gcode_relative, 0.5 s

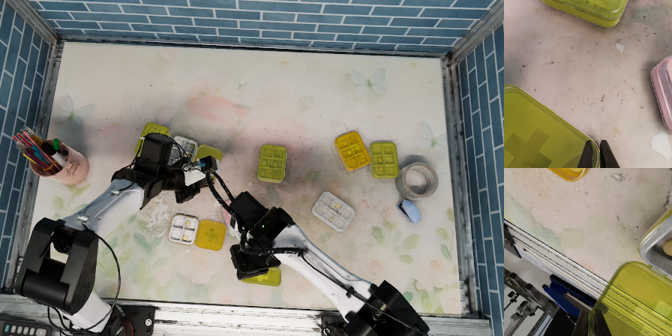R 125 -7 78, -52 35 -78, 19 -85 -50, 5. L 351 96 17, 12 -70 -71, -96 -27 11, 7. Camera 174 -27 948, 23 1 -97, 5 -100 0

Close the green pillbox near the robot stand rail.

T1 G91 G1 X14.9 Y-3.6 Z-5.3 A-0.1 B3.9 C-4.2 S1.2
T2 G91 G1 X-1.0 Y0.3 Z-0.1 A0.3 B0.2 C-0.2 S27.2
